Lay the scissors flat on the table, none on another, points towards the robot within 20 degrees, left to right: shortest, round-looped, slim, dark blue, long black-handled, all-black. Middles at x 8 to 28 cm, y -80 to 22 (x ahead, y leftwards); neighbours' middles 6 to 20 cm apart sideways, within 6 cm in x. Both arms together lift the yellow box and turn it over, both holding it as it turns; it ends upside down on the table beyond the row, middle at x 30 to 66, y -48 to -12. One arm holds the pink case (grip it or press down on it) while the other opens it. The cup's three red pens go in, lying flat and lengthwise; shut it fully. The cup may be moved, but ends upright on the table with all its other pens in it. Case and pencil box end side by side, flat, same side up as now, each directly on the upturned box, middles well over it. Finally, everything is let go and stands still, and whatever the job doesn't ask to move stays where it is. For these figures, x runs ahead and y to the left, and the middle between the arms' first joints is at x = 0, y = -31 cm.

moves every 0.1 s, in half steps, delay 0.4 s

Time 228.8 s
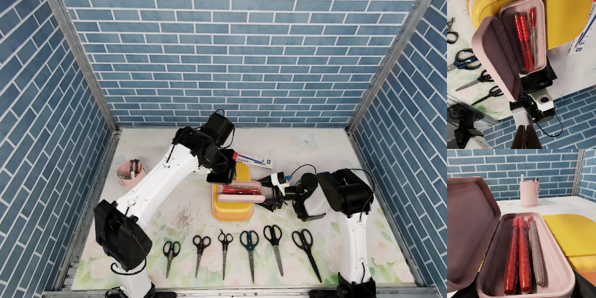C551 R538706368400502505505503600073 L516666356546587516524470592000

L507534483520506498500
L501564490514504501500
L506572500512504499500
L507554513512500495500
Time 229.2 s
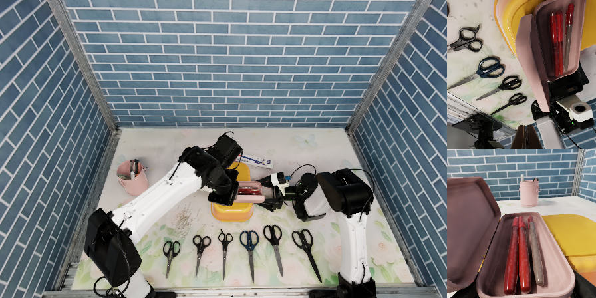C551 R538706368400502505505503600073 L516674345540590514534471590000

L509530539511500493500
L511512563511500493500
L511504585509502493500
L508498596506502496500
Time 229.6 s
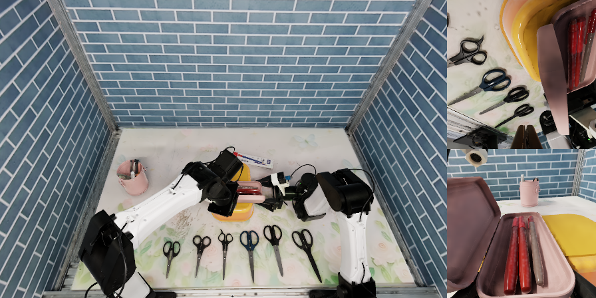C551 R538706368400502505505503600073 L516686342538591515536470589000

L508488570506504496500
L507494564506504496500
L504504552504506498500
L504508550
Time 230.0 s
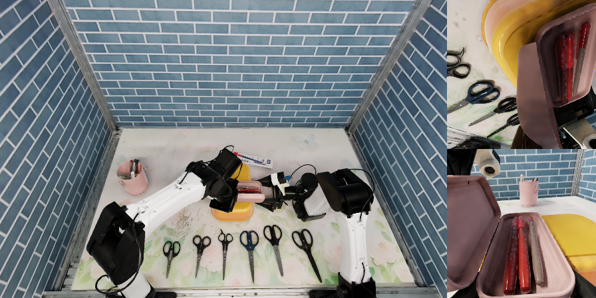C551 R539706369400502506506503600073 L517690351539591518534468588000

L500516544
L501518532
L502518526
L504516524
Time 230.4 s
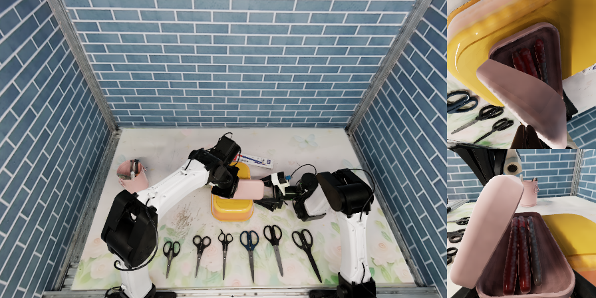C551 R539706369400502506506503600073 L518690362540590520534465587000

L504514520
L503512518
L503510514
L503514512
